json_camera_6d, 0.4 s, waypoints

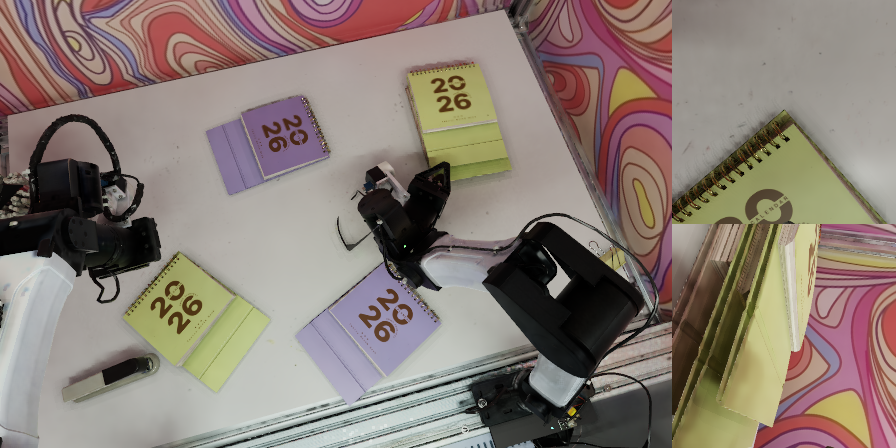R 194 -91 785, 52 -73 44, 2 -51 -86, 29. L -301 44 698, 8 11 99, 96 -28 -5, 0. Camera 790, 0 -29 -96
{"right": {"position": [0.194, -0.091, 0.785], "rotation": [-0.852, -0.460, 0.251, 0.021, -0.509, -0.861], "gripper": 0.029}, "left": {"position": [-0.301, 0.044, 0.698], "rotation": [-0.270, -0.954, 0.132, 0.960, -0.278, -0.045], "gripper": 0.000}}

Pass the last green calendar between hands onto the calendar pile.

{"right": {"position": [0.194, -0.091, 0.785], "rotation": [-0.851, -0.461, 0.250, 0.017, -0.500, -0.866], "gripper": 0.030}, "left": {"position": [-0.346, 0.086, 0.695], "rotation": [-0.264, -0.940, 0.216, 0.964, -0.262, 0.035], "gripper": 0.000}}
